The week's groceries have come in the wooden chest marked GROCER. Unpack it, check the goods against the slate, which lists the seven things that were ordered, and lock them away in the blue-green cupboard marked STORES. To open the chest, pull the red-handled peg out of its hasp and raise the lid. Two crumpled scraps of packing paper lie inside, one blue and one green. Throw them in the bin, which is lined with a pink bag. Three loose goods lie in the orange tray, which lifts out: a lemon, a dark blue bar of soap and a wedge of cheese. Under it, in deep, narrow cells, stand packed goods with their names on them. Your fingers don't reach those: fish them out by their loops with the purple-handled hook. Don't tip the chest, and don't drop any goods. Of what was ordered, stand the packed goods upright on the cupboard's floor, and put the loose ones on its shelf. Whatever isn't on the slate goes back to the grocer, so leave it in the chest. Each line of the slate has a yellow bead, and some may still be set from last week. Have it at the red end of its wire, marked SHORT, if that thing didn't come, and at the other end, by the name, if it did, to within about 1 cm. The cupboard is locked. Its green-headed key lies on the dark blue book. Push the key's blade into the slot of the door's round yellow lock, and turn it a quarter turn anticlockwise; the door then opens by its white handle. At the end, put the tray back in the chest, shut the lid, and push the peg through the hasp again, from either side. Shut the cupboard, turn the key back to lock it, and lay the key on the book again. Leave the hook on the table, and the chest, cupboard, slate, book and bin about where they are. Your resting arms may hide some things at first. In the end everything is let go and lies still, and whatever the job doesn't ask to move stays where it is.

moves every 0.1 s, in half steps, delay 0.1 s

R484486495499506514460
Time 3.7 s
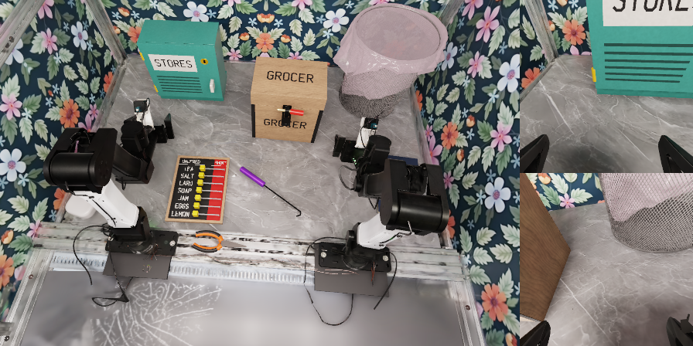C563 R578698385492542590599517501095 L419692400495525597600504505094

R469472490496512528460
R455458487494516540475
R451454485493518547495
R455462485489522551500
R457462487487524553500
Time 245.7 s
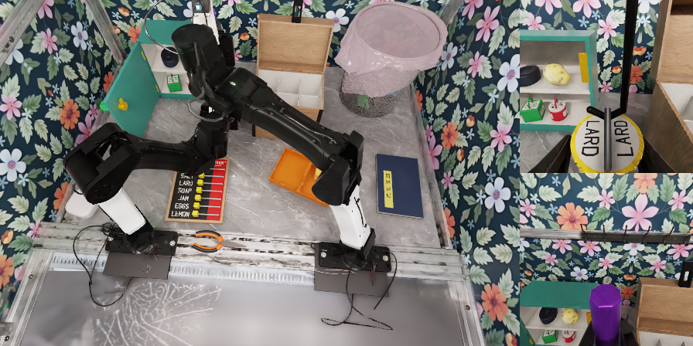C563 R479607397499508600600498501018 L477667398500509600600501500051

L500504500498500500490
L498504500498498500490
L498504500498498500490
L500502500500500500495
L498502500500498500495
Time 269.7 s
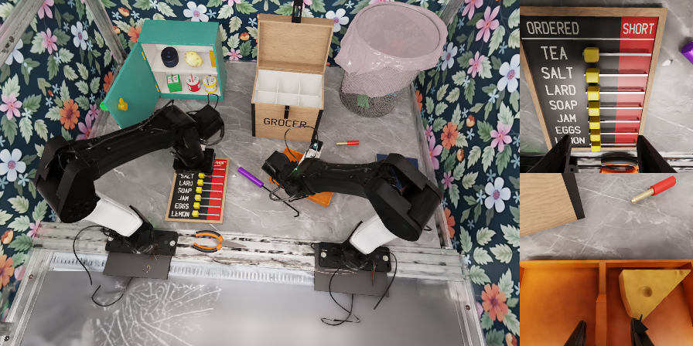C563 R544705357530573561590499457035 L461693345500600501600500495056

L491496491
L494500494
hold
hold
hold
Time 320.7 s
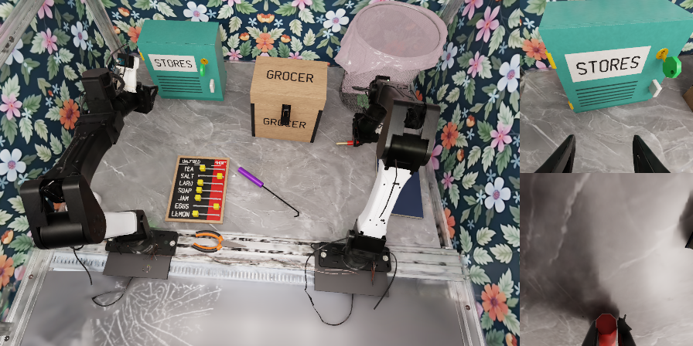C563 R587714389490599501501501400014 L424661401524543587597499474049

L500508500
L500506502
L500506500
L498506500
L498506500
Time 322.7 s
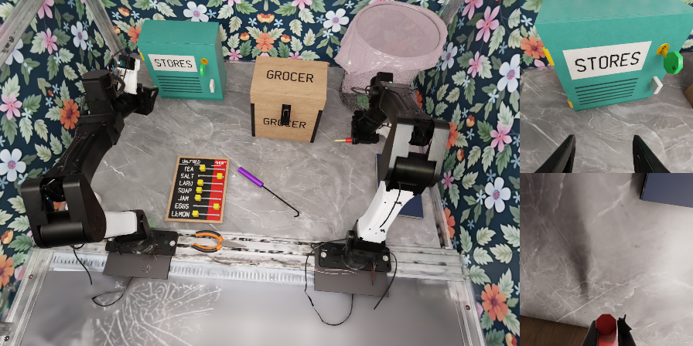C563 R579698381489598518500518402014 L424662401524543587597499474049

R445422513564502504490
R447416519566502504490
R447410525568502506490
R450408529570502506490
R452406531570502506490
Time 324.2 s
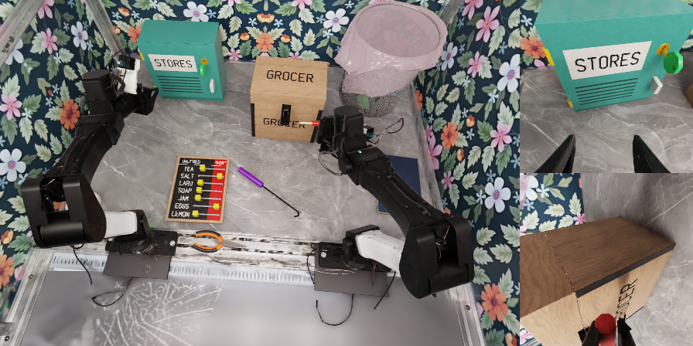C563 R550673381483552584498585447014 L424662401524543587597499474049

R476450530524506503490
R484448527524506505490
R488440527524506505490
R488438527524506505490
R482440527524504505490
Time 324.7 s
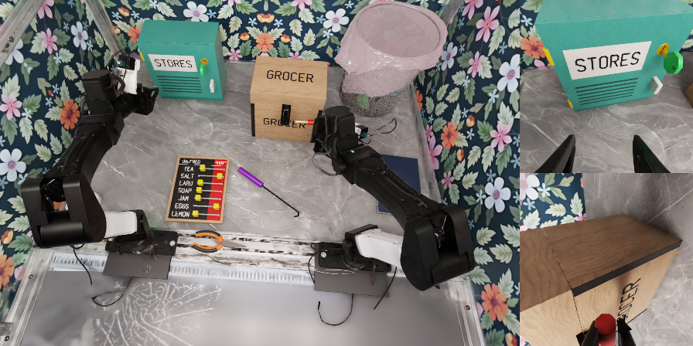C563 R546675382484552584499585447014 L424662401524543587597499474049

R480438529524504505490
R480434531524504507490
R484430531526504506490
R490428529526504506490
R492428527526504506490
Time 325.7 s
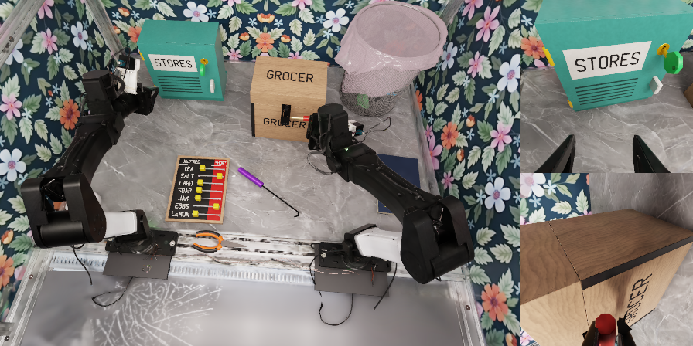C563 R543671385485547587497588452014 L424662401524543587597499474049

R498474506510500501490
R498484502506498502490
R498490500
R498496498
hold
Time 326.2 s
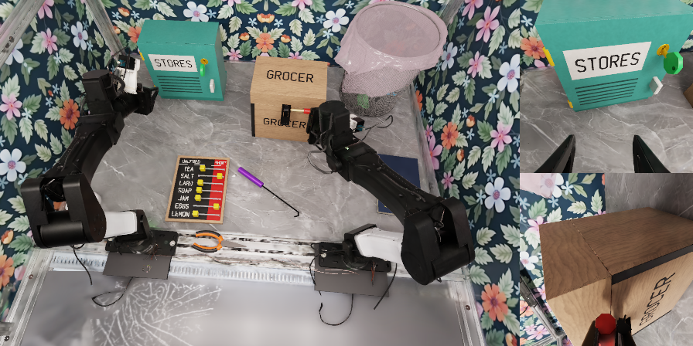C563 R543667386486542590495590457014 L424662401524543587597499474049

R498504498
R498506498
R500504498
R500504498
R502504498
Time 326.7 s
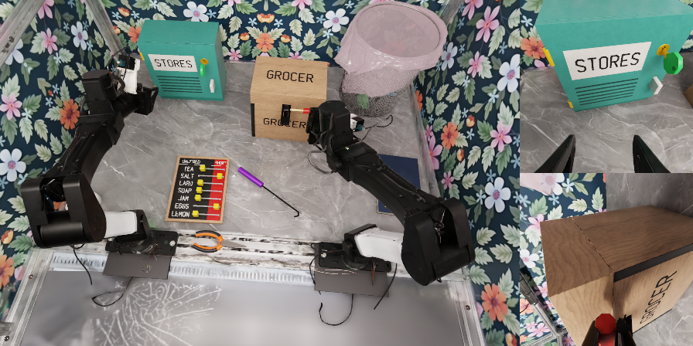C563 R543667386484542589496590457014 L424662401524543587597499474049

R502504498
R502504498
R504504498
R502504498
R498502498498502498490
R494504496
R490504499498504498490
R488500501
R488500503500508500490
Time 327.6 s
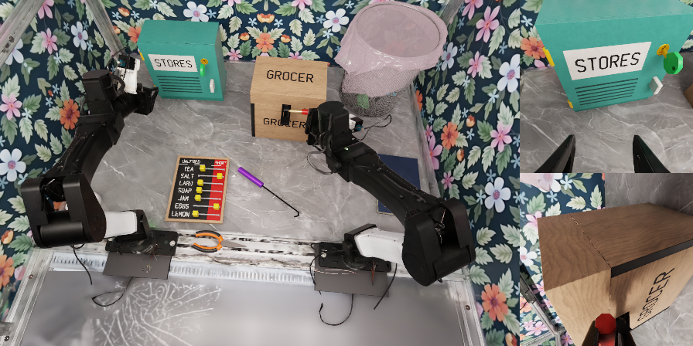C563 R541667385484543589497590456014 L424662401524543587597499474049

R488502505498508500490
R484504505498508502490
R480504505498506504490
R480504503498506504490
R482502503
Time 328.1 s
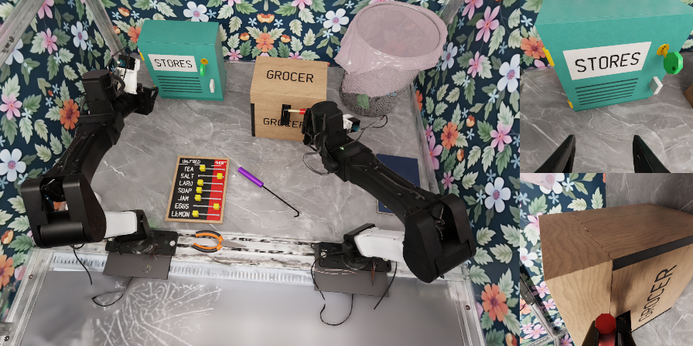C563 R540667385488543590497590457014 L424662401524543587597499474049

R486502503
R490502503
R490502503
R490502503
R490502505
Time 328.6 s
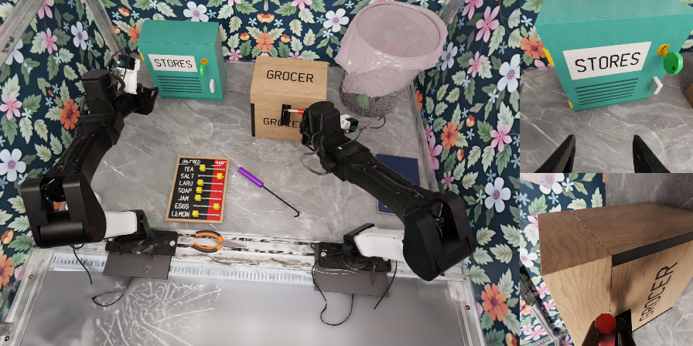C563 R539667385488543590496590456014 L424662401524543587597499474049

R492502502
hold
hold
hold
hold
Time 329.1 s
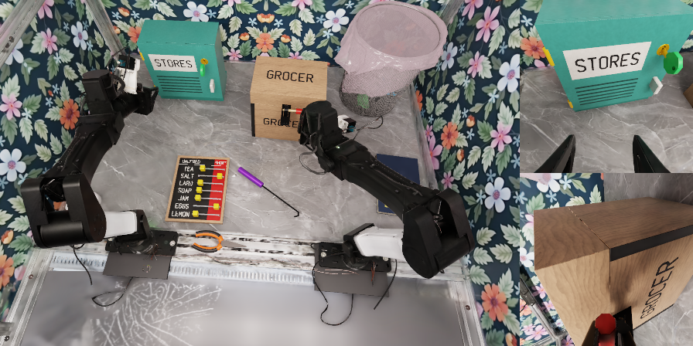C563 R538667385487543589495590456014 L424662401524543587597499474049

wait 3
R498500502
R492500502
R486500503
R484500503
R488500503
R490500503
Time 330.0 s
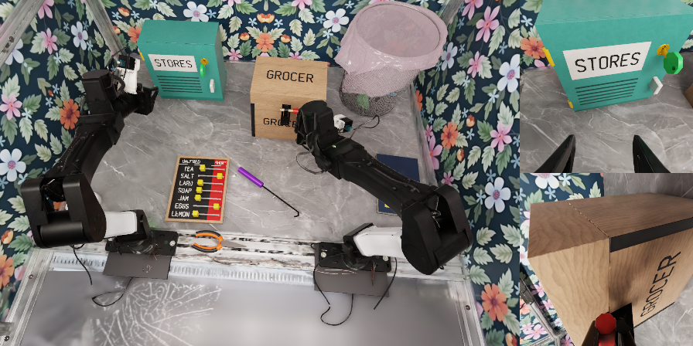C563 R535667386487543589495590456014 L424662401524543587597499474049

R490500503
R490500503
R490500503
R490500503
R492500502
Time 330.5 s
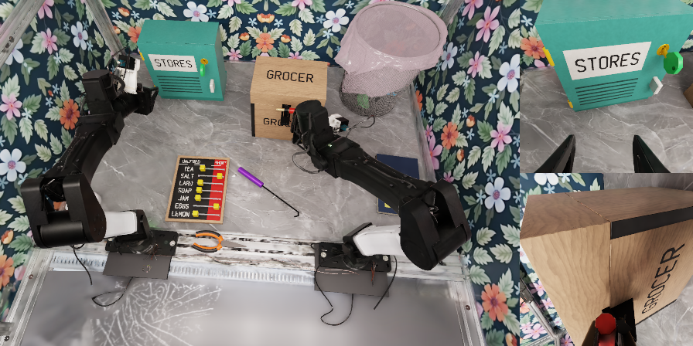C563 R532667386487543589495590456014 L424662401524543587597499474049

R496500502
hold
hold
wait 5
R498500502502500500523
R500502502500500500523
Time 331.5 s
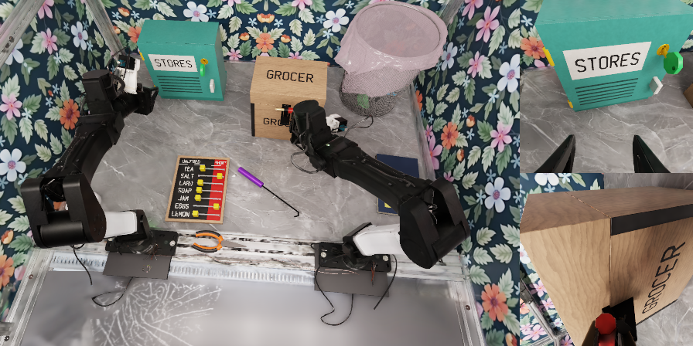C563 R532667386488543589495590456018 L424662401524543587597499474049

R500500502500500500518
hold
R502496498
R502498496
R504500496
R504500496
R502500496
R502500496
R506490472
R511480445
R490464430508498496500
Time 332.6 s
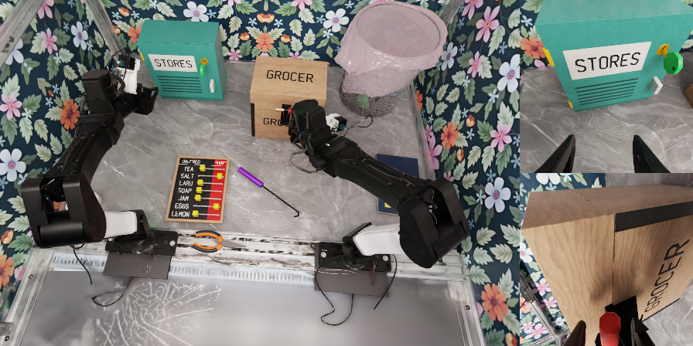C563 R531663384486541590494591458036 L424662401524543587597499474049

R472466430511500491500
R441472450519502483500
R426470468525506478500
R427460488531508480500
R432446502535508484500
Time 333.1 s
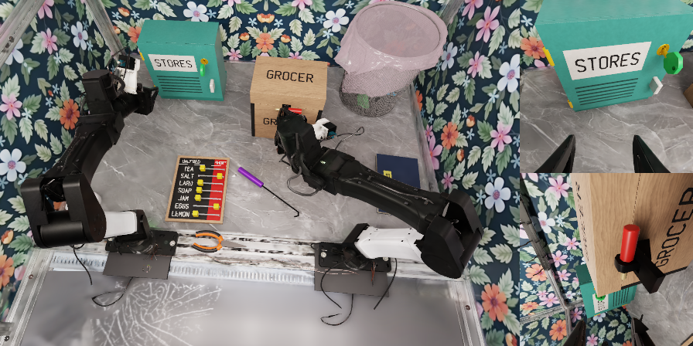C563 R516654372481530594501595470036 L424662401524543587597499474049

R438438506535510488500
R462454508527510490500
R453466515524506493500
R445478521521504491500
R421480525523502491500
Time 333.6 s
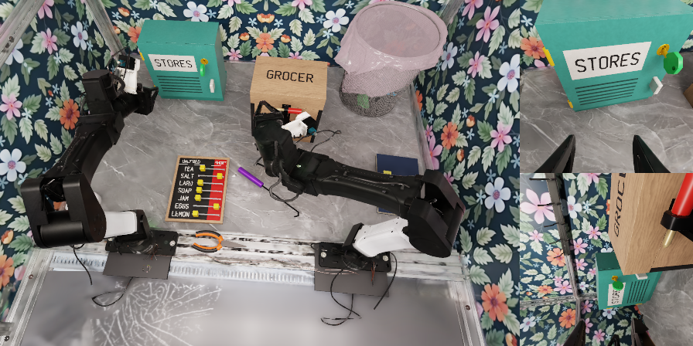C563 R505646373484514598504599486036 L424662401524543587597499474049

R414490529522498493500
R416498537520498495500
R420502543518498497500
R423512547514498497500
R427520549510498499500
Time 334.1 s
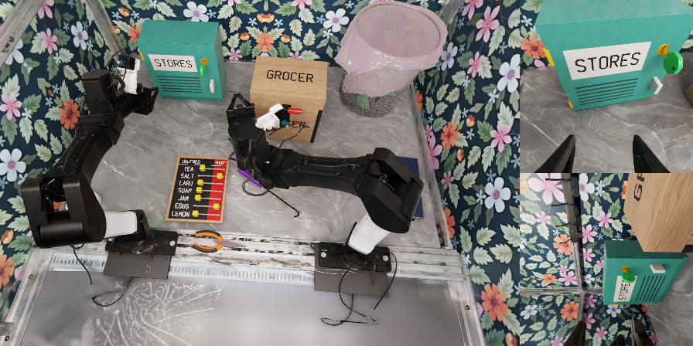C563 R488647380483504598506600497036 L424662401524543587597499474049

R429530552508496500500
R452524539506496498500
R454532541504494498500
R451536547
R438544560502494500500
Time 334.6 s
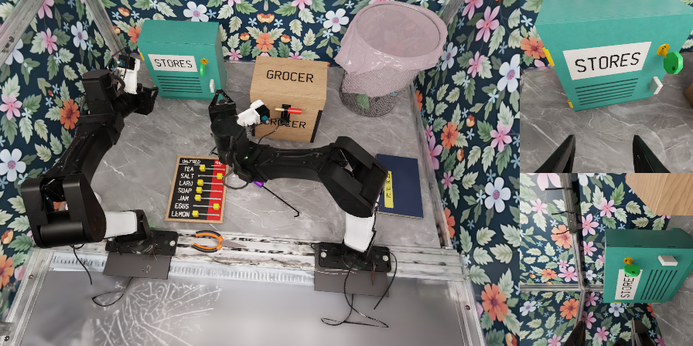C563 R477650388482500598503600500036 L424662401524543587597499474049

R453544545500494496500
R453548543500492496500
R449546547500492498500
R435548558500492500500
R453550545498494496500
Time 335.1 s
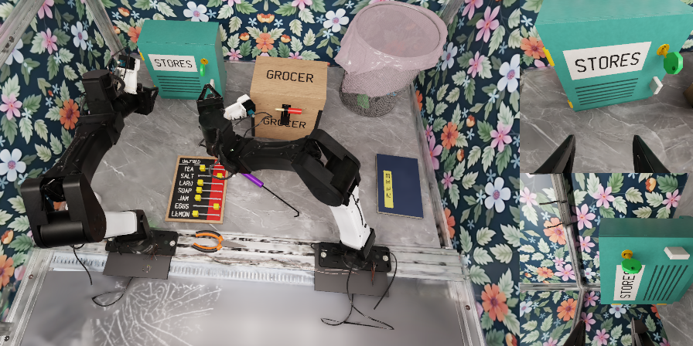C563 R467656397480499598501600501036 L424662401524543587597499474049

R461552542498494496500
R467544542498494496500
R465544548498494498500
R469550546498494496500
R476548534496494494500
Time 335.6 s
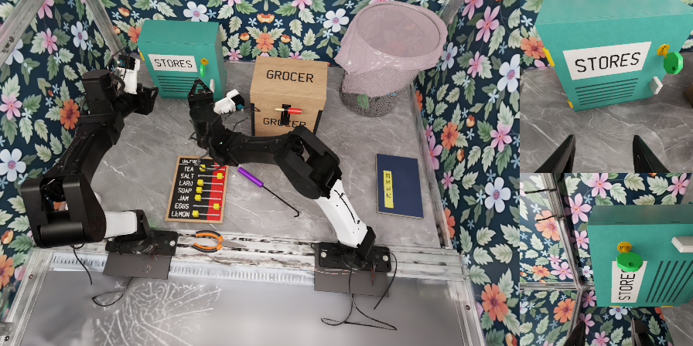C563 R460659404479498598499600502036 L424662401524543587597499474049

R484544529496494492500
R488538527496494492500
R492536531496496492500
R492540531496496492500
R492544529493496490500
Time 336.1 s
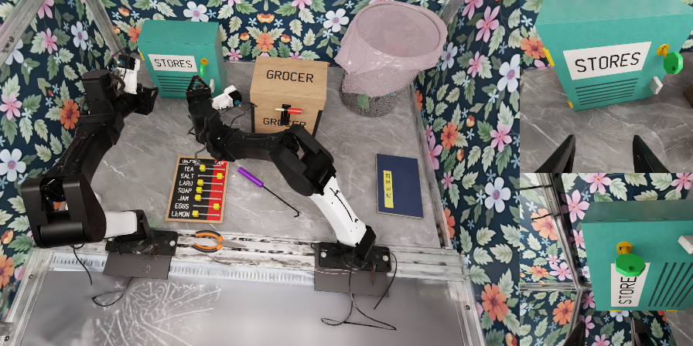C563 R459660408478497598498600503036 L424662401524543587597499474049

R492544527493496490500
R492544527493496490500
R493542520494496492500
R493544516494496492500
R493544512494496492500
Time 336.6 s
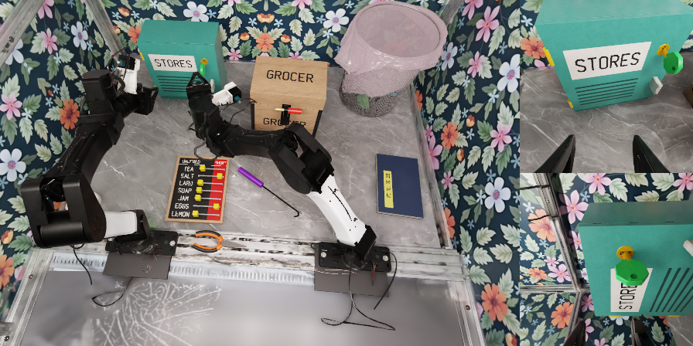C563 R459660411478497598498600502036 L424662401524543587597499474049

R493542510494496492500
R493542510496496492500
R495540510496496492500
R496536508496496492500
R498522506498498494500
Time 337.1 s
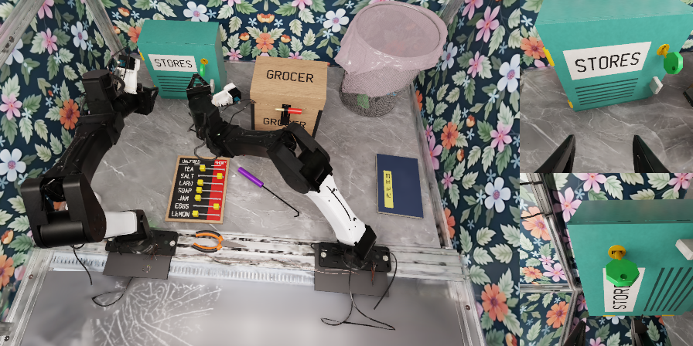C563 R458664412477500597501600500036 L424662401524543587597499474049

R498508502
hold
hold
hold
hold
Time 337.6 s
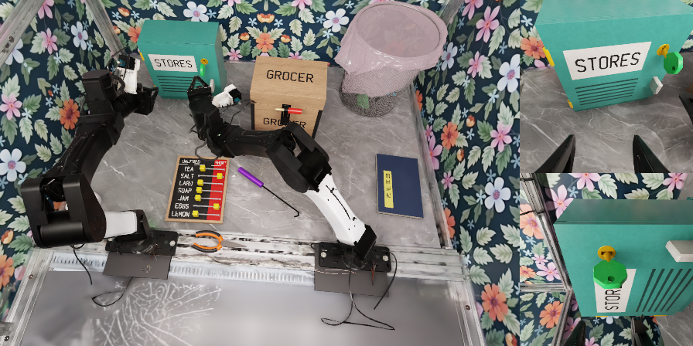C563 R458666413476501597502600500036 L424662401524543587597499474049

hold
R505498518500500500526
R510498535500500500526
R513500547500500500514
R515504551
R508508536
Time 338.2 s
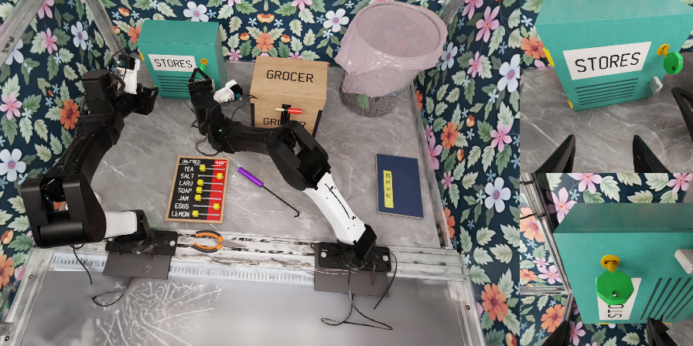C563 R460665419477499597501600501062 L424662401524543587597499474049

R499510524
R497508520
R495506518
R497504512
R497504510
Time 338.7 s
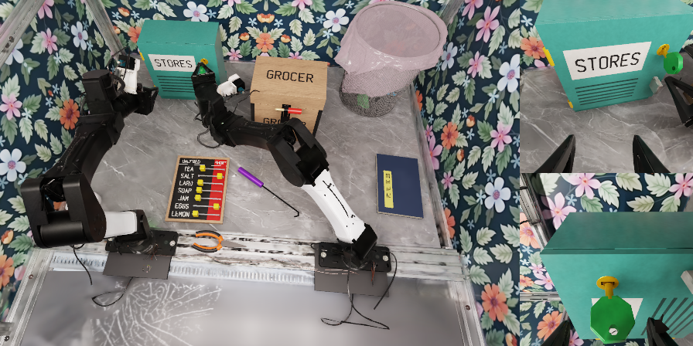C563 R460666423476500597501600500062 L424662401524543587597499474049

R501504514
R503504520
R503506522
R503506516
R500504508
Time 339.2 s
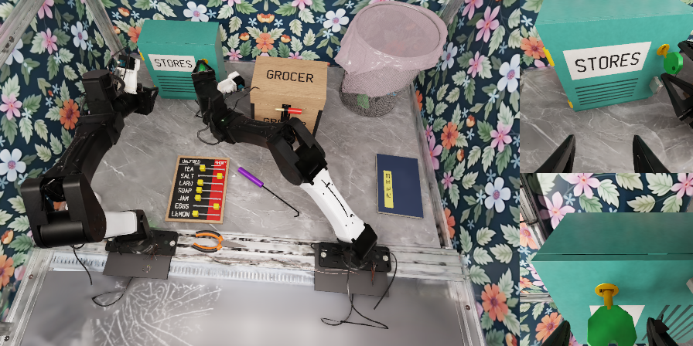C563 R460666427476500597501600500062 L424662401524543587597499474049

hold
hold
hold
R498500500500500500495
R500500500500500500495
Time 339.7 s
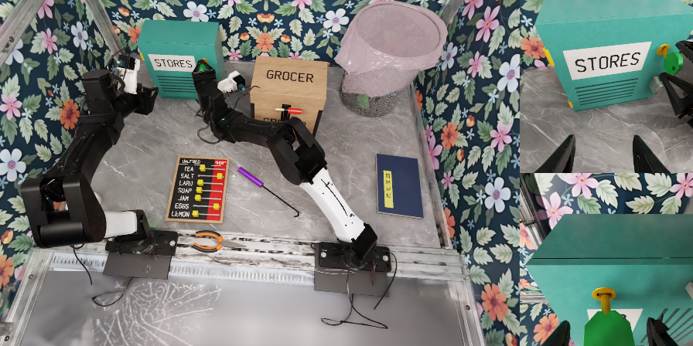C563 R460667427476501597502600500060 L424662401524543587597499474049

R500500500500500500490
R500502500500500500490
R500502500500500500490
R500502500500500500490
R500502500500500500490
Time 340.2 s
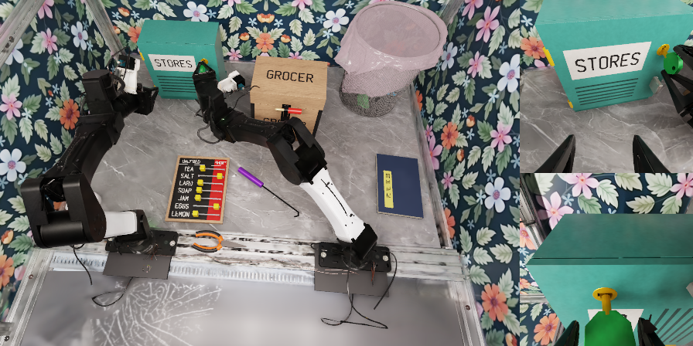C563 R460666427476500597502600500043 L424662401524543587597499474049

R500502500500500500490
R500500500500500500490
R500500500500500500490
R500500500500500500495
R500500500500500500495
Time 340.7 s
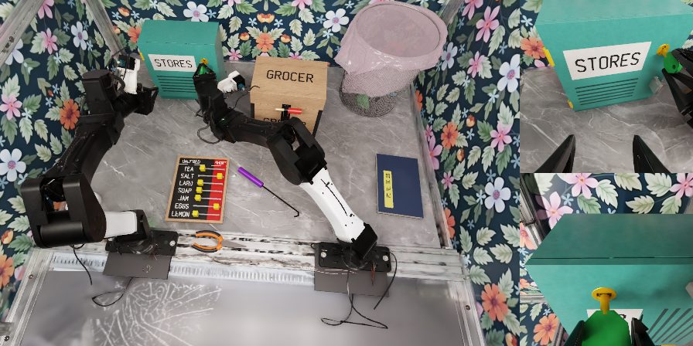C563 R460667427476501597502600500036 L424662401524543587597499474049

R500500500500500500495
R500500500500500500505
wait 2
R500500500501500516500
R500500500502500532500
R500500500502500530500
R500500500501500524500
R499500484501498514500
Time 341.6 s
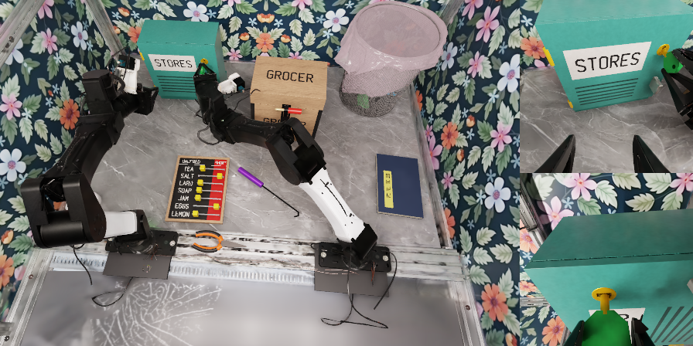C563 R460667427477498597495600500036 L424662401524543587597499474049

R498500468501498510500
R499500456500500506500
R503500448496502500500
R502502434494504494500
R504502432494504492500
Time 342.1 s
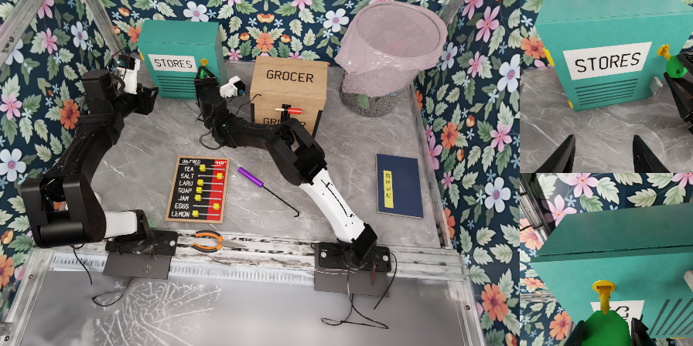C563 R460667422475496597492600502036 L424662401524543587597499474049

R506502438494504492500
R509482449498506496500
R514454461502506502500
R514436467506506506500
R514436469506506506500
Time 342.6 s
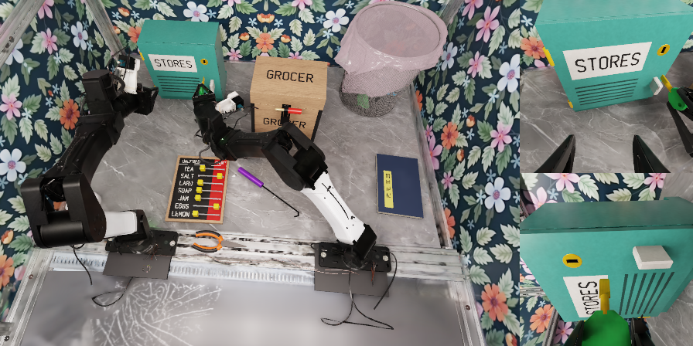C563 R459675414475504597500600496036 L424662401524543587597499474049

R512444469506506506500
R510450467504504504500
R510450467504504504500
R510446473506504506500
R511444479506504508500
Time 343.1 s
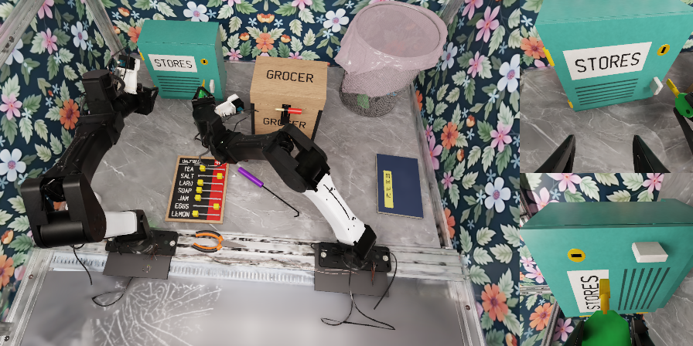C563 R459675410476505597502600496036 L424662401524543587597499474049

R511446483506504508500
R511446485506504508500
R511446485506504508500
R511444485506504508500
R507448488506502508500
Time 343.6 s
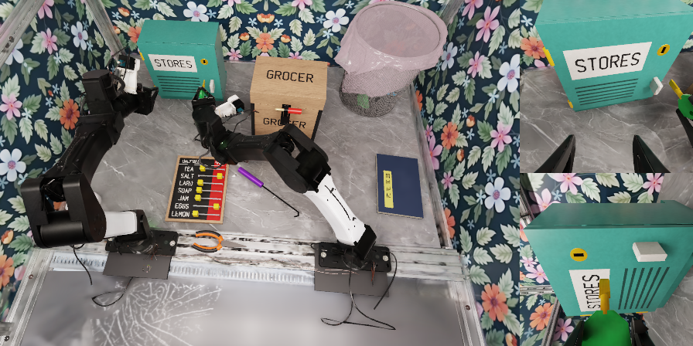C563 R460673409477504597501600496036 L424662401524543587597499474049

R504462492504502506500
R502486496
R502508500
R500514502
R498514502
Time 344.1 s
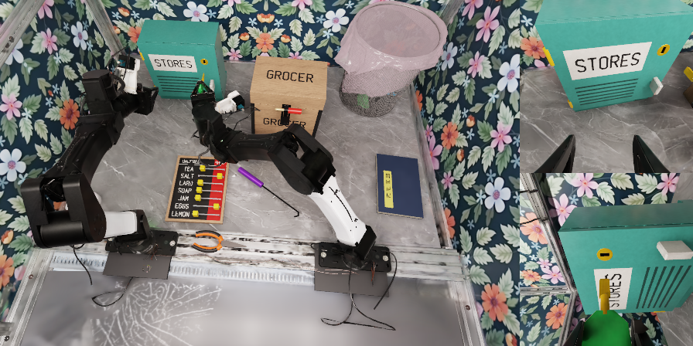C563 R461666408478501598498600499036 L424662401524543587597499474049

R498510502
R498510502
R498510502
R498510502
R498510502
R498510502
R498510500
R500496474
R505480450496498496500
R507464425494496494500
R506444438
R520410427498502504500
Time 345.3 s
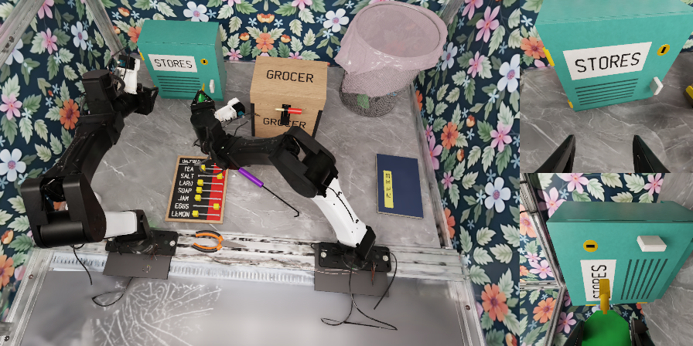C563 R460668400475506597504600495036 L424662401524543587597499474049

R537408414496506502500
R568414406492512494500
R584410407491514491500
R599426442493520490500
R607450473493524488500
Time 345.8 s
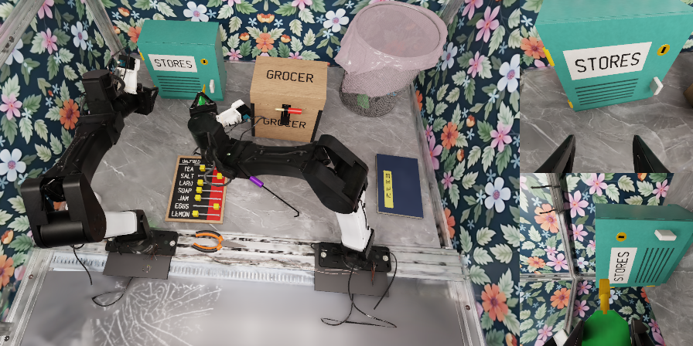C563 R470648383477508597506600493036 L424662401524543587597499474049

R606476492495526484500
R578498497493520486500
R580498501495520486500
R591490507497522486500
R607484508497526486500
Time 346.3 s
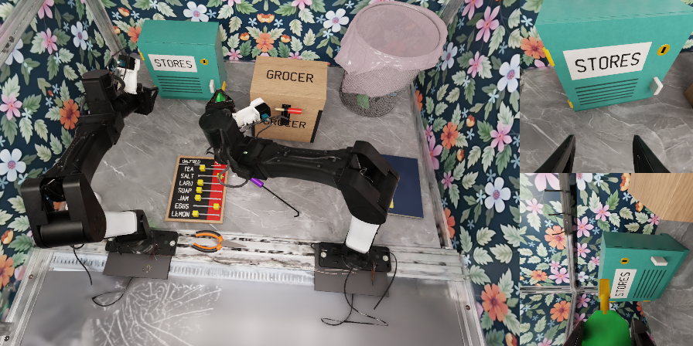C563 R483645381488512599514599490036 L424662401524543587597499474049

R587480507499522490500
R586482505499522488500
R592494504497522484500
R607500506495524480500
R589496507497522484500
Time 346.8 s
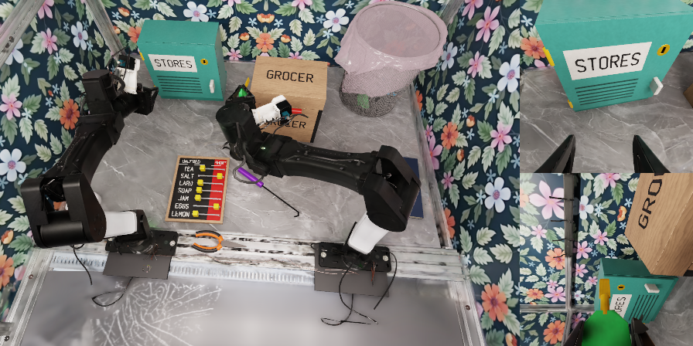C563 R499642382500513599518597487036 L424662401524543587597499474049

R586496505497522484500
R590502505495522482500
R604508504493526478500
R586504503495522482500
R588504503495522482500
